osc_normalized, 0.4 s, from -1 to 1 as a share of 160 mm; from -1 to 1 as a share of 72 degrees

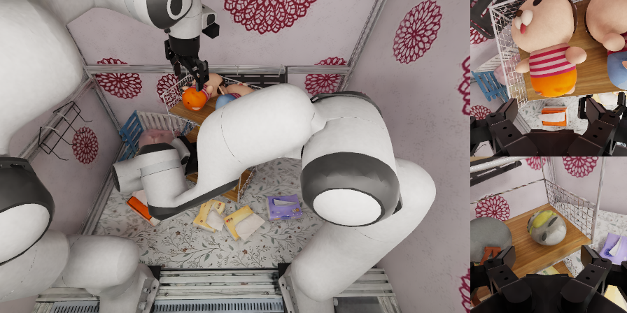R 345 11 306, 58 -68 -45, -80 -59 -16, 82. L 446 80 543, 19 11 -97, -62 -76 -21, 85. Camera -140 -48 878, 65 -2 -76, -2 -100 1

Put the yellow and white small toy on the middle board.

done
